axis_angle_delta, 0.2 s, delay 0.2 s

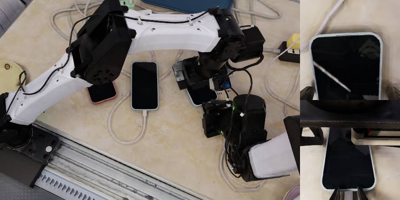R 275 -103 19, 60 56 -57, 66 -75 -3, 22. L 342 -43 16, 16 18 -97, 66 -75 -3, 93. Camera -88 -94 702, 41 18 -89, 40 -91 0

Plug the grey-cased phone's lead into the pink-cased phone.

right position: -1.5 1.3 4.3; rotation: -0.36 -0.07 -0.93 3.4; gripper: 2.2
left position: 2.1 2.9 6.5; rotation: 0.59 -0.77 0.23 6.0; gripper: 9.4
